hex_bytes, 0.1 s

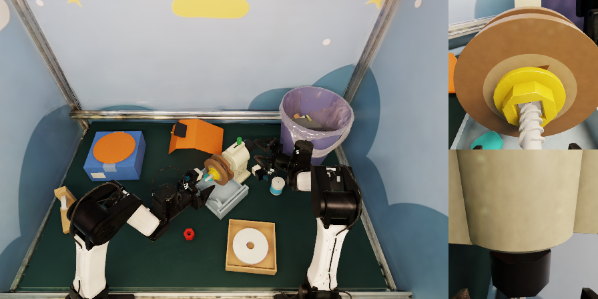R 141 760 639, -78 16 60, -11 -99 11, 77. L -52 792 510, 67 15 72, 73 2 -68, 57. Camera 882, 1 76 64, 100 -2 0

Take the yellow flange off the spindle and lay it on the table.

8008008008008008002E87FD7FD8207FE7F67F75ED
